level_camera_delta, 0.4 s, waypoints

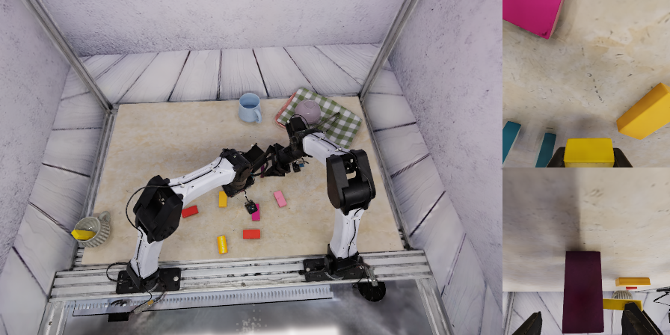R 55 895 487, -70 71 -5, 7 0 -100, 59. L -54 898 402, -9 98 18, -87 1 -50, 29. Camera 955, 0 88 48, 100 0 0

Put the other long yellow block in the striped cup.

R515450481504460486501 L457451482487431487489
